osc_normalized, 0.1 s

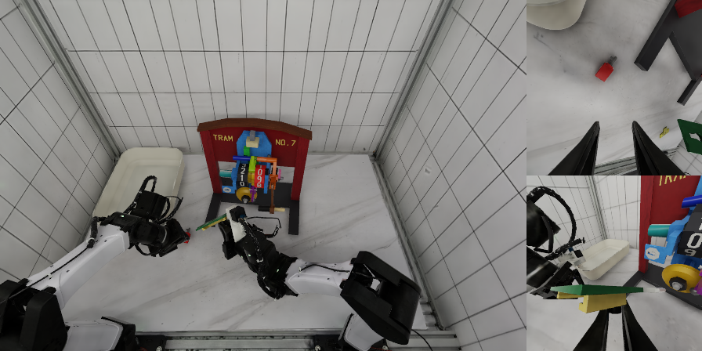R 285 48 179, 74 64 -18, 62 -76 -17, 14. L 273 192 96, 28 -31 -91, 42 -81 40, 43. Camera -120 -62 880, 64 0 -76, 0 -100 0

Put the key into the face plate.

[0.007, -0.014, 0.022, 0.042, 0.075, -0.041, 1.00, -0.002, 0.013, -0.035, 0.051, -0.083, -0.060, 0.07]
